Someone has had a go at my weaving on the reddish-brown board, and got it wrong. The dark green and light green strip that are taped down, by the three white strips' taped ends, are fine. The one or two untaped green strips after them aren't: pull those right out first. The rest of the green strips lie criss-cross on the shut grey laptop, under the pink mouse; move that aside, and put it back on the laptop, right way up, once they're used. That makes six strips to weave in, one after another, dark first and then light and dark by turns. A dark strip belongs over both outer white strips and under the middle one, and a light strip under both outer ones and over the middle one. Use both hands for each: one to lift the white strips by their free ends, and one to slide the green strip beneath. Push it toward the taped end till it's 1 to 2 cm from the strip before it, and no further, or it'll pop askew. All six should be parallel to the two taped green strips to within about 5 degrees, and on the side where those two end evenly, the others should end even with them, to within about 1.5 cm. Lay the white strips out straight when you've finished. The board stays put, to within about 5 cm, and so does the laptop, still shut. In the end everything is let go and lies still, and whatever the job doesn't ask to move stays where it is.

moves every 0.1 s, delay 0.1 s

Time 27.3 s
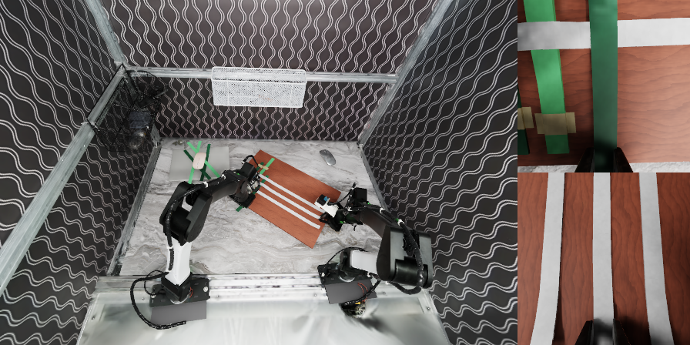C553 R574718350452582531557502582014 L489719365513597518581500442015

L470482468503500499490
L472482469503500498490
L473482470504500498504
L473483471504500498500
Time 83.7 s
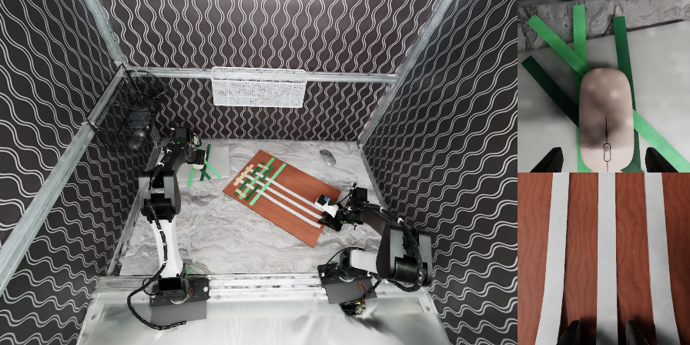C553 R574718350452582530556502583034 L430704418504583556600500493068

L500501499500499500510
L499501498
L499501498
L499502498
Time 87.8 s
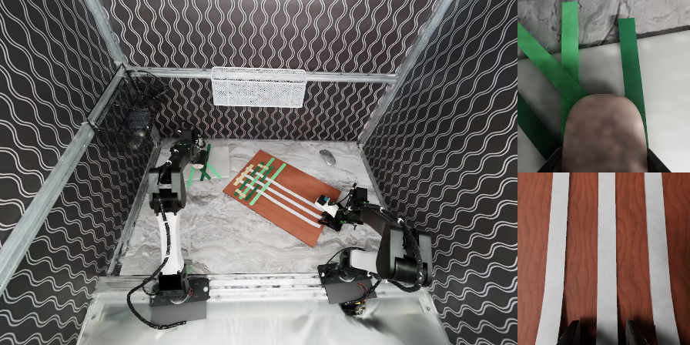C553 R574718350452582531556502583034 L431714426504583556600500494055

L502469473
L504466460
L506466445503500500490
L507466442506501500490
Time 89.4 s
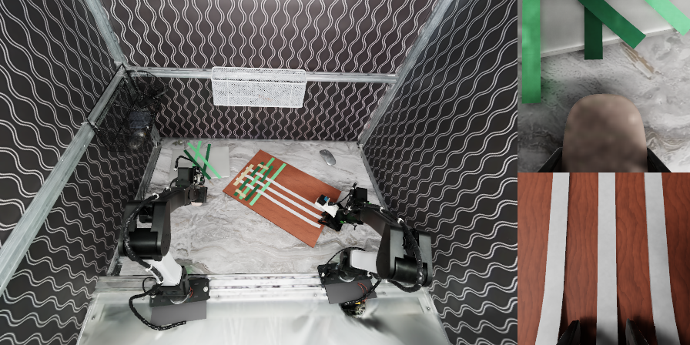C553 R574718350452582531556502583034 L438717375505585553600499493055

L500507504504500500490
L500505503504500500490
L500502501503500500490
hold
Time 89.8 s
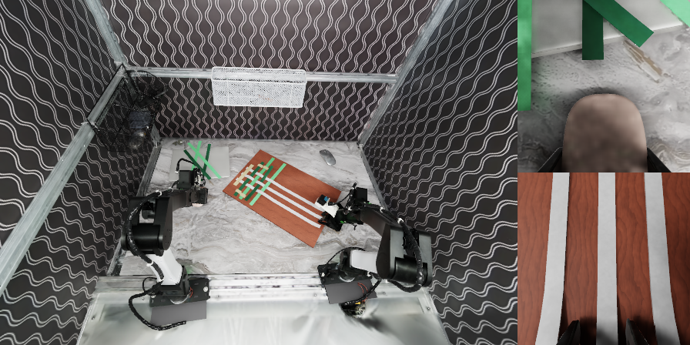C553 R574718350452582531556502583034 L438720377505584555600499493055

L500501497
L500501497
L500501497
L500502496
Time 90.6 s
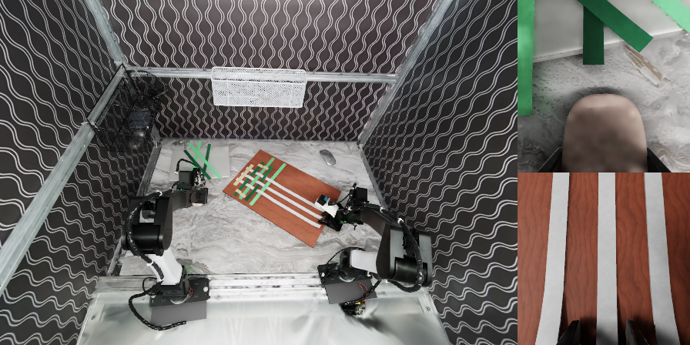C553 R574718350452582531556502583034 L438720377505582556600499493057

L500501496499500500513
hold
hold
hold
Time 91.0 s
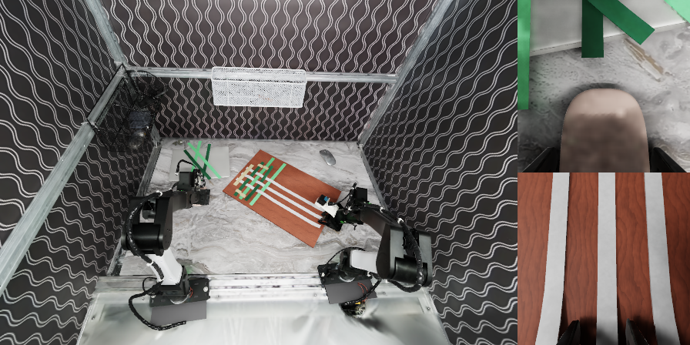C553 R574718350452582531556502583034 L438721376505583556600499493072

L500489500
L500481499
L500468501
L500457506
L501460513500495500500
L501470514497491499500
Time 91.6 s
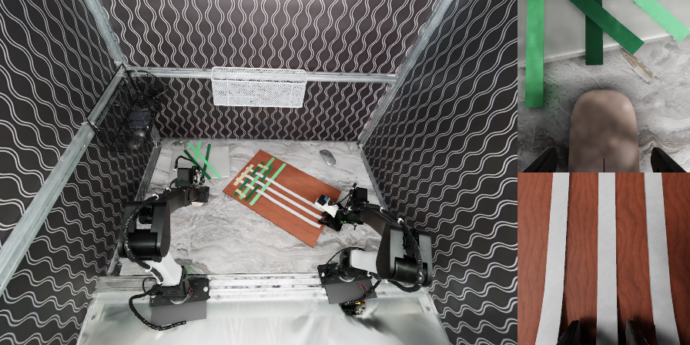C553 R574718350452582531556502583034 L438713377504583556600499493072

L502483520491482498500
L501490527486474496500
L501499536482466496500
L499505536479461495500
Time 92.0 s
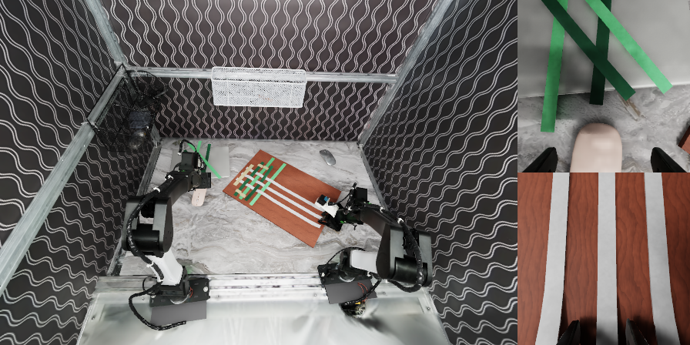C553 R574718350452582531556502583034 L440704388499585553600496508072

L497513529478460496500
L495518521477460496500
L494522510478465497500
L494523504480469498500
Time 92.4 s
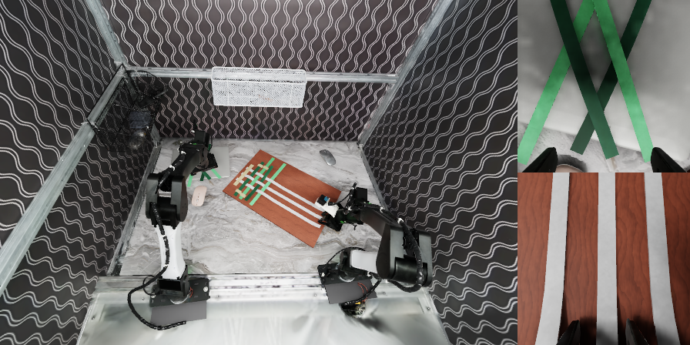C553 R574718350452582531556502583034 L441705405489592539590493543072

L494520495483476499500
L495517492485482500500
L495512487488488501500
L496509488491493502500
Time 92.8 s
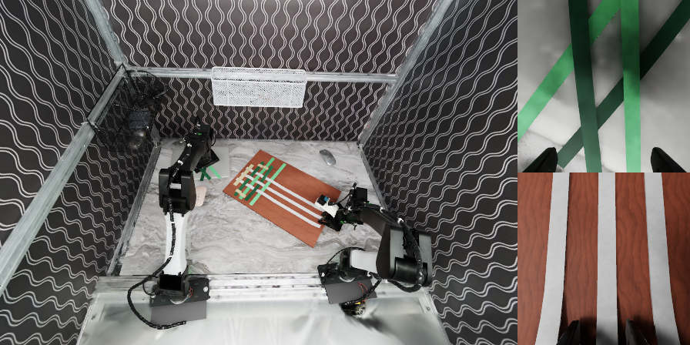C553 R574718350452582531556502583034 L441709409486596525578495562072

L496508487493496502500
L496507491495498502500
L496506494496499502500
L496506494496499503500
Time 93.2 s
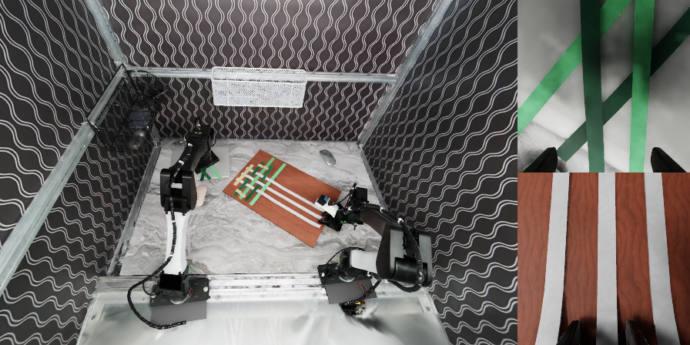C553 R574718350452582531556502583034 L441709407485597521575497566072

L496506495496499502500
L498505497497499502500
L499502499
hold
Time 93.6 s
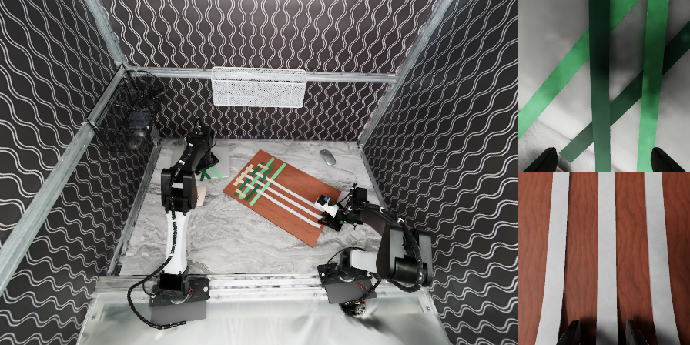C553 R574718350452582531556502583034 L440711406483597518575501566072

hold
hold
hold
hold
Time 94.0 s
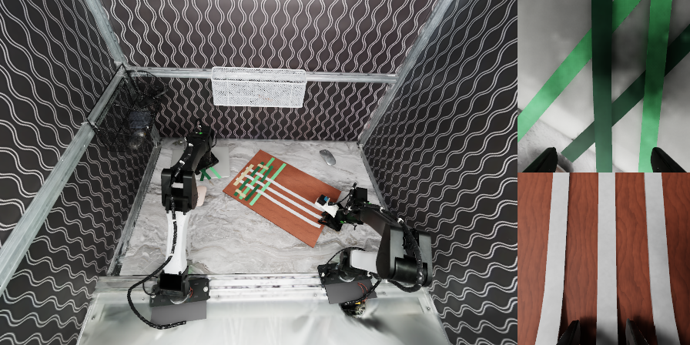C553 R574718350452582531556502583034 L440711406483597518575501567072

L500506500501500499460
L501513499501499499460
L501517498500498500474
L501515499501498499495
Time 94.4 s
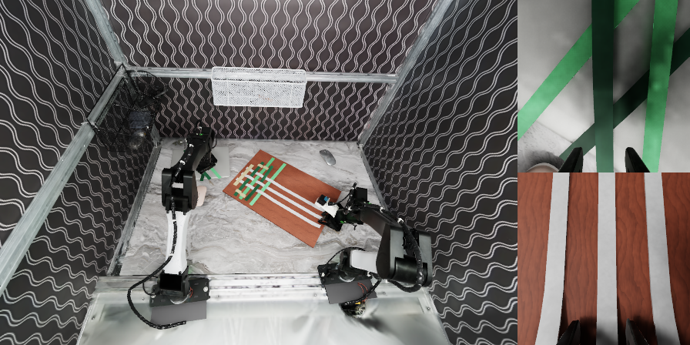C553 R574718350452582531556502583034 L440713405483597516574502567032

L501510503
L500511502
L500509501
L500509501
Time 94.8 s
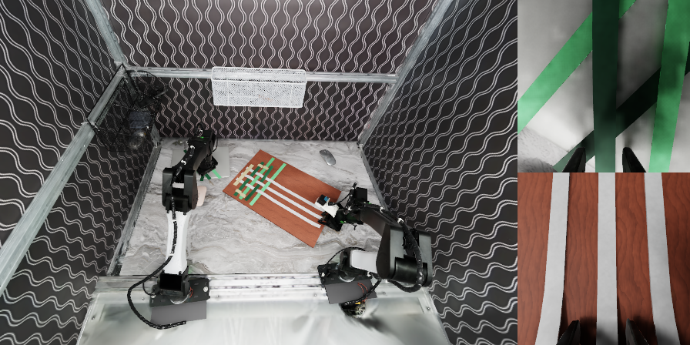C553 R574718350452582531556502583034 L440717405483597517574502568029

L500507500
L500504501
L500504501
L500504501
L500504501
L500504501
L500504501
L500504501
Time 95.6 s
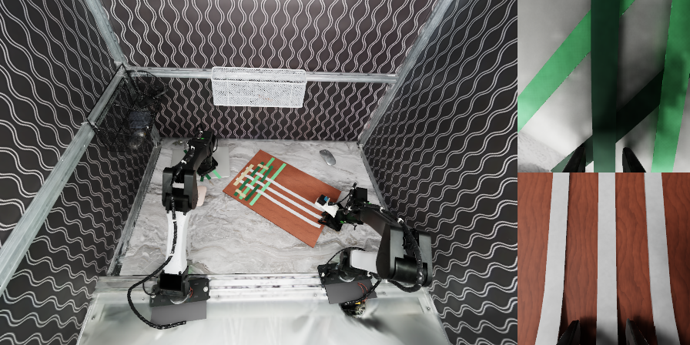C553 R574718350452582531556502583034 L440718405483597517574501568029

L500503501501500500480
L501502501501500500480
L502503500500500499490
L503503501501500498495
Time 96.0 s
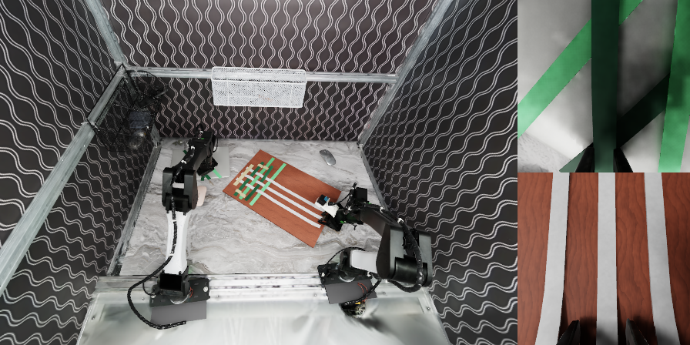C553 R574718350452582531556502583034 L439718405481597517573503568014

L503503501501500498495
L503503501501500498495
L503503501
L503503501
L503503501
L503503501
R500500500500500500476 L503495500503501500490
R500500501500500500476 L503487500506501503490
R500500500500500500487 L503472500511501507504
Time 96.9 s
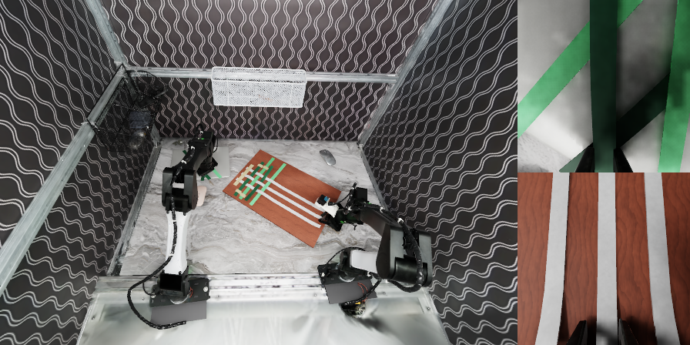C553 R574718350452582531556502583019 L439718405480596518573502568014

L504456500515500511500
L507445496519501513500
L507437498523501514490
R500500500500500500506 L513445489520506510490
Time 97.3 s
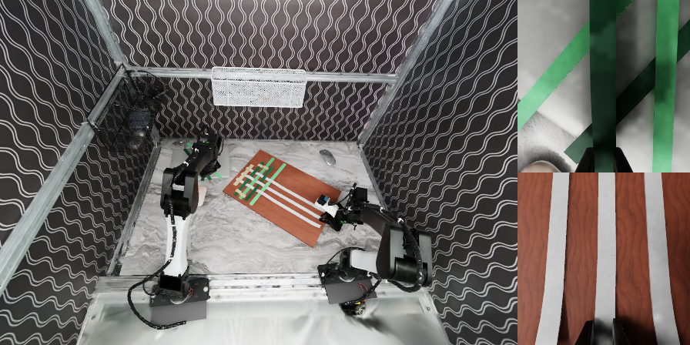C553 R574718350452582531556501583014 L442712402471592526575505566014

L517457483515511506504
L528473469510517503500
L536482460507522501500
L544484455506525500490
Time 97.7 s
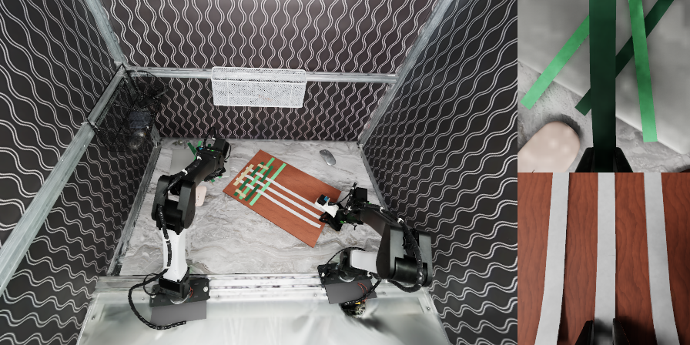C553 R574718350452582531556501583014 L449704392469587538582504558014

L549483455507527499490
L551483455507528497504
L552486453506528497500
L552488452504528496500
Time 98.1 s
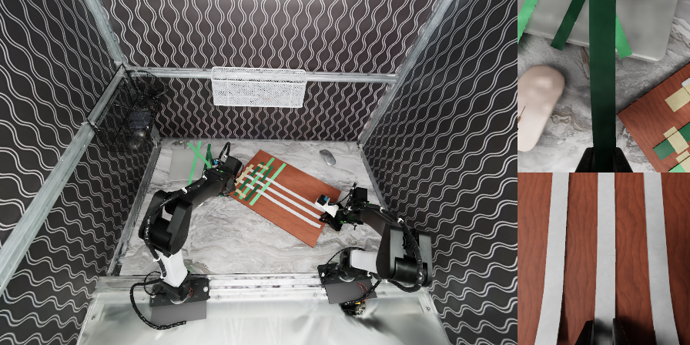C553 R574718350452582531556501583014 L464704374479586547594504534014

L553490451504528496490
L552491449503527496490
L551492448503527496504
L551493447502527496500
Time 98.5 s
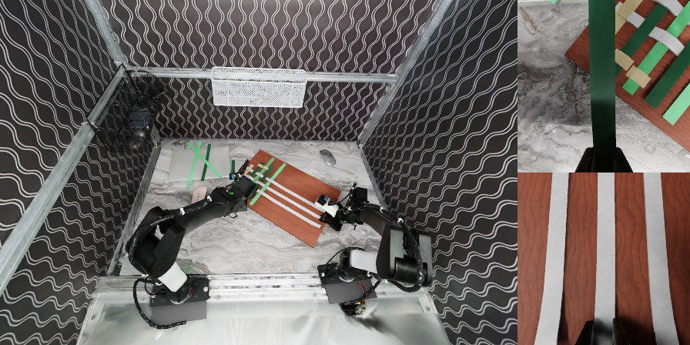C553 R574718350452582531556501583014 L481704357494586551600503506014

L550494446502526496500
L548496446501526497490
L546499447500525497490
L542501449499523497504
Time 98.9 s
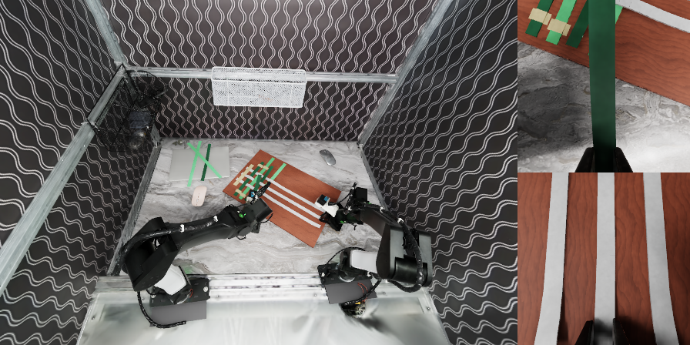C553 R574718350452582531556501583014 L498705339509586551597503477014

L540504450498522497500
R499489501 L536505455498520498500
R499479503 L532507460497518499490
R497464505 L524507470497514499490
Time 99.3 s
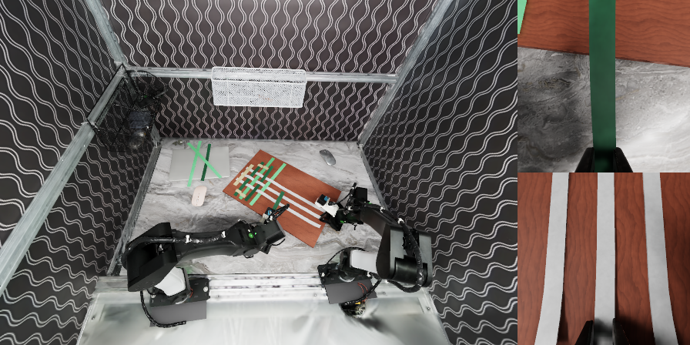C553 R574717350452582531556501583014 L511707323521586546589502455014

R495457506 L519504478497511499504
R495461505 L514499488498507498500
R496469504 L510497494499504498500
R498484502 L508495498500503497490
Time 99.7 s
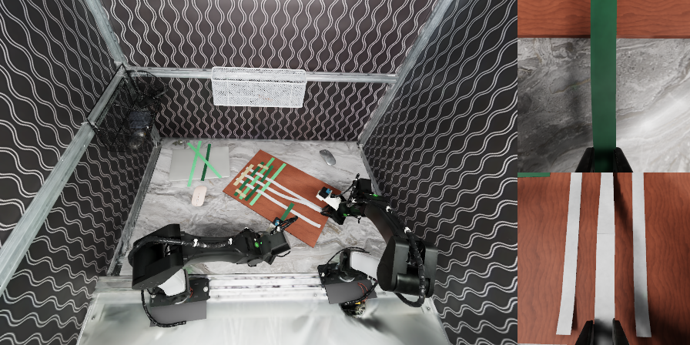C553 R573704351451582531554500584014 L515710316523588542585502447014

R499493501 L508494498500503497490
L508494499500503497504
L507494499500502497500
L506495499500502498500
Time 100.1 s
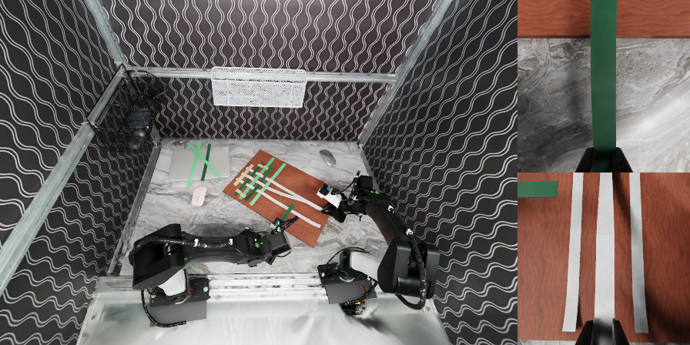C553 R572702352451582530555502584014 L515710316524588542585502447014

R500498501 L505495499500502498490
R500498501 L505495499
R500498501 L504496500500501498504
L502496500
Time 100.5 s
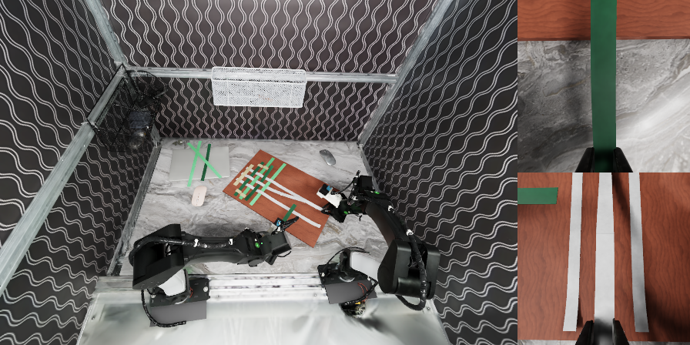C553 R572702352452582530555502583014 L516709316526587541584501445014

L501497500
L500498501500499499490
L500498501
L500498501500499499504
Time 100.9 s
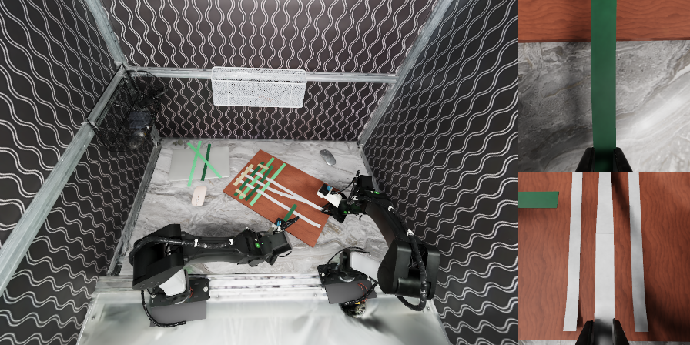C553 R572702352452582530556502583014 L517709316526587541583501445014

L500498501
hold
L500499500500500500490
hold
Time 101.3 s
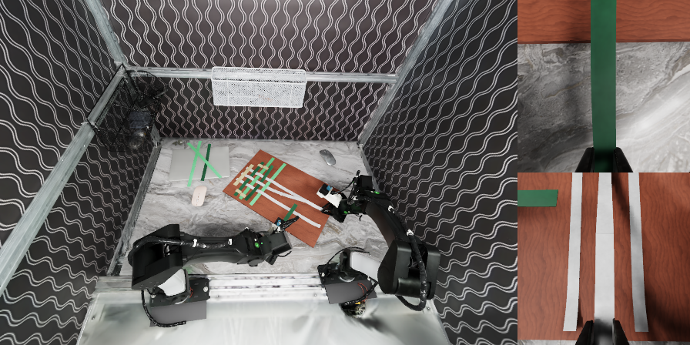C553 R572702352452582530556502583014 L517709316527587541583500445014

L499500500500500500504
hold
hold
L499501499500500501490
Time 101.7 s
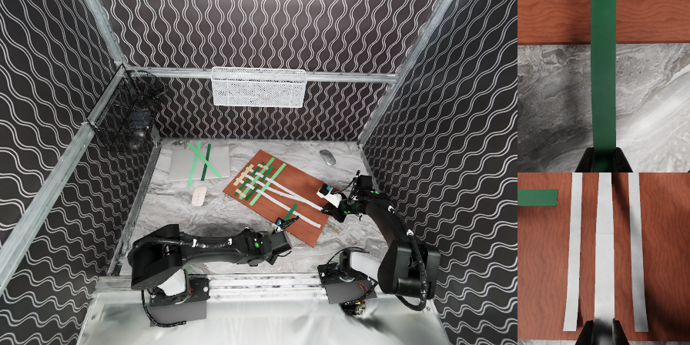C553 R572702352452582530556502583014 L517708316527587541583500445014

L499502499
L499502500500500501504
L500509502496500503500
L502516504493499506500
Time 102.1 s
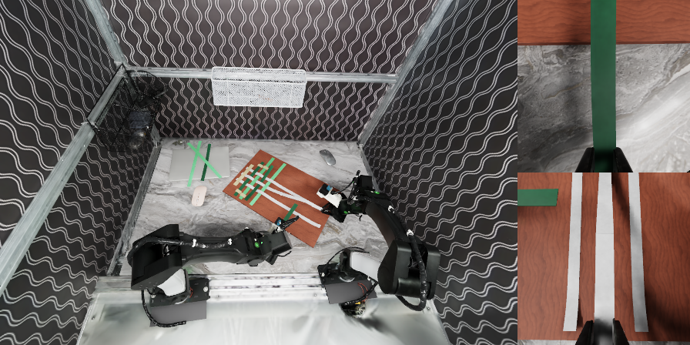C553 R572702352452582530556502583014 L517708316528587541583500445014

L505522507490500508490
L503529508488500511490
L505525514490501509504
L510518518493501507500
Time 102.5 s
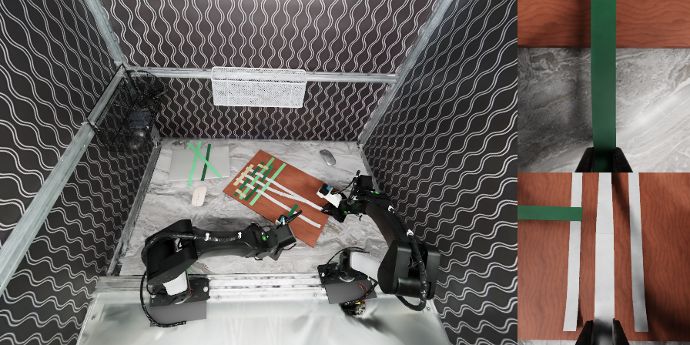C553 R572702352452582530556502583014 L520712319523591534584499446014

L516511526496502505500
L519508530498502504490
L519509532498502504490
L518510532498502505504
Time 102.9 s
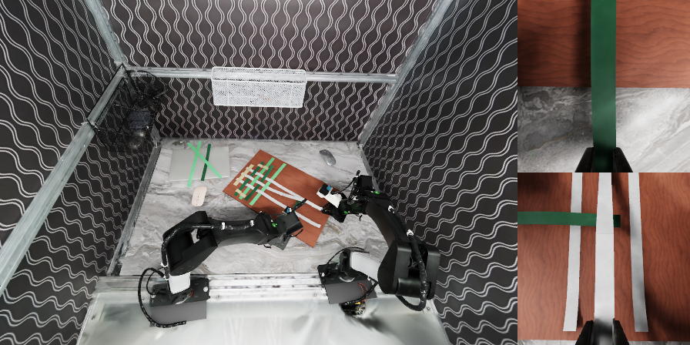C553 R572702352452582530556502583014 L527713329523592532585498447014

L515511530495503507500
L512512528493503508500
L498513523492502509490
L484515519492501509490
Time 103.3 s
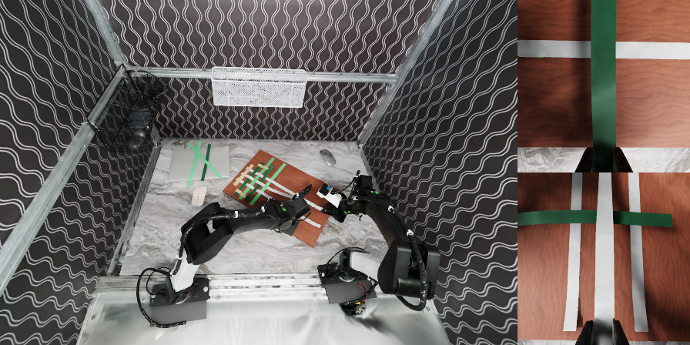C553 R572702352452582530556502583014 L535712341522592531585497447014

L471517515492501509504
L467517516493501508500
L467516517494501507500
L466515517494501506490
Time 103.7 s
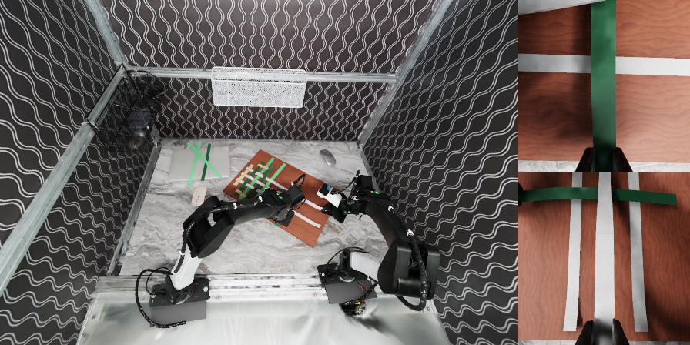C553 R572702352452582530556502583014 L529713348518594527586498448014

L466515515495501506490
L466515514495502505504
L467514513495502505500
L469511513496503504500
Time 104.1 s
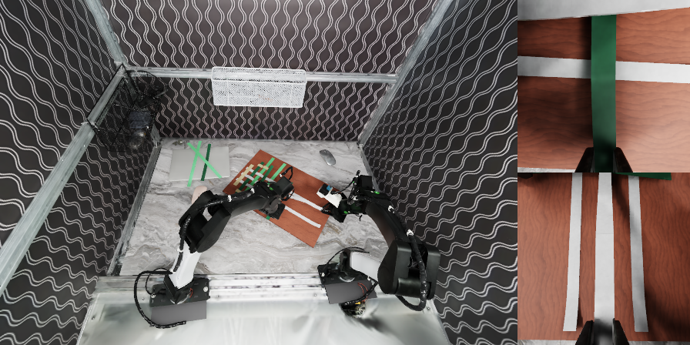C553 R572701352452582530556502583014 L519715355515596525587499450014

L470509514496503503490
L470509514496503503490
L477508513497503502504
L483508512497504502500
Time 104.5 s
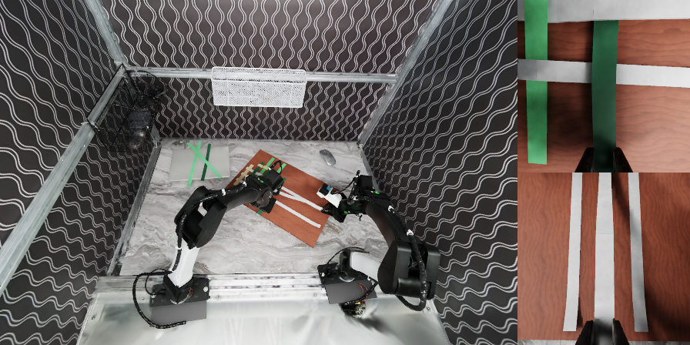C553 R572701352452582530556502583014 L511716362514596524587500450014

L494508510497504502500
L502508510497504502490
L507509511497504502490
L506513509496503502504
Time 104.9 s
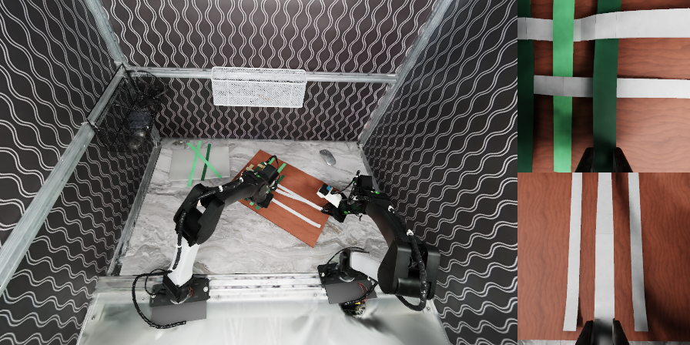C553 R572701352452582530556502583014 L510714367515596525585500448014

L500515504496502503500
L496515500496501503500
L494514498496501503490
L494513498496501503490
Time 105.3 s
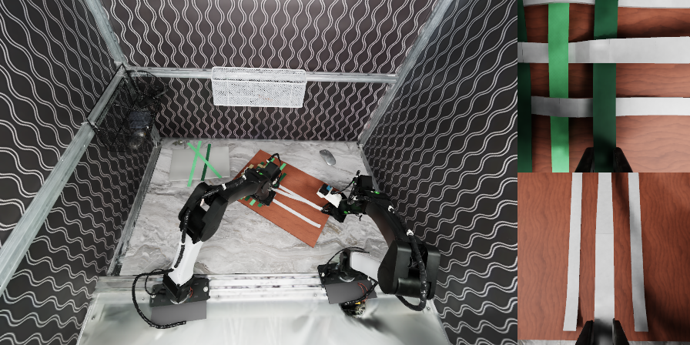C553 R572701352452582530556502583014 L512715369515596524585500447014

L495513497496501503504
L495513497496501503500
L496512498496500502500
L497507498497500501490
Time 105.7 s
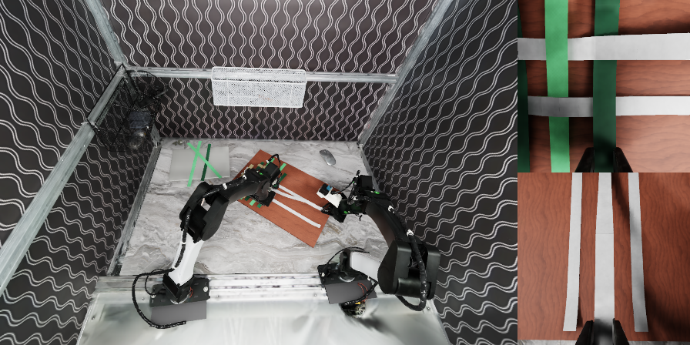C553 R572701352452582530556502583014 L511717369514596522584500446014

L499502499
L500499499500500500504
hold
hold
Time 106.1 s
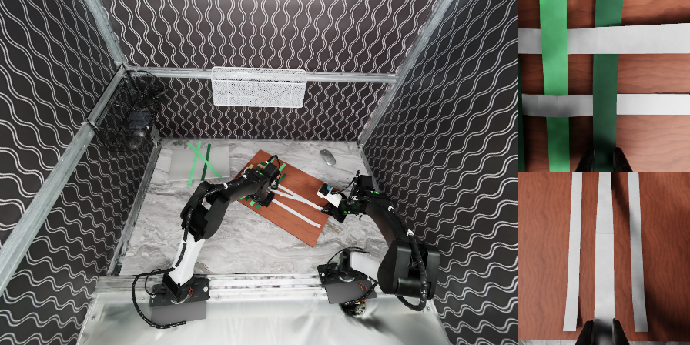C553 R572701352452582530556502583014 L510718368513597520584500446014

L501499500500500500490
hold
L501499500500500500504
hold
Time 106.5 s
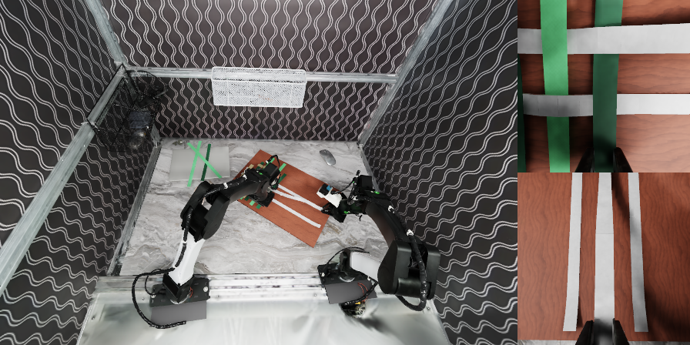C553 R572701352452582530556502583014 L510718368513597520584500446014

hold
L500500500500500500490
hold
L500500500500500500504
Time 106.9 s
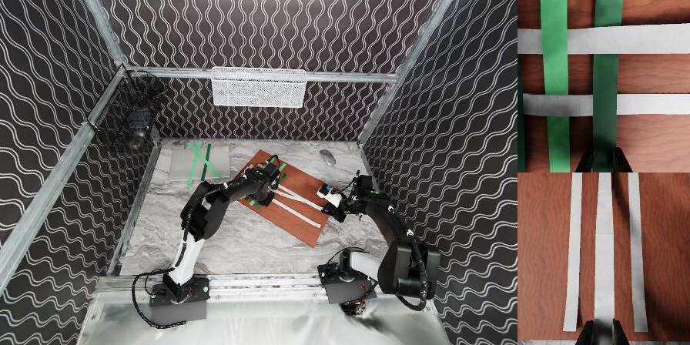C553 R572701352452582530556502583014 L510718368513597520584500446014

hold
hold
L500500500500500500490
hold
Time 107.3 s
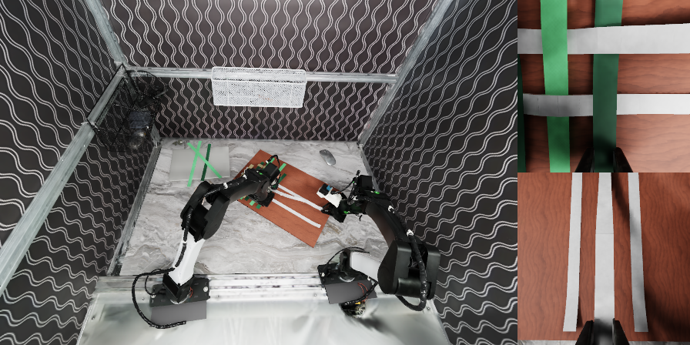C553 R572701352452582530556502583014 L510718368513597520584500446014

L500500500500500500504
hold
hold
L499500501500498500490
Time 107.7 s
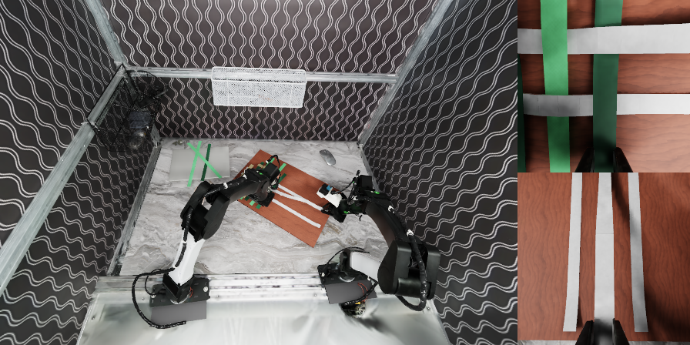C553 R572701352452582531556502583014 L510718368513597520584500446014

L498500502500496500490
R502508499 L498500502500496500504
R504515498 L498500501500497500500
R505525497 L498501501
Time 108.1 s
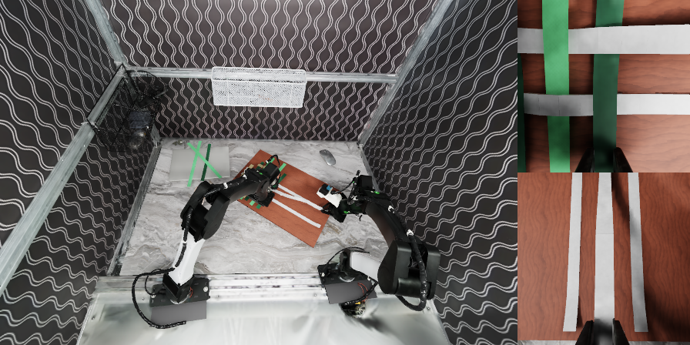C553 R572702352452582531555501583014 L510718368513597520585500447014

R505534495 L498501501500498500490
R505535496
R503532497 L498501501500498500504
R502526498 L500501500500500500500
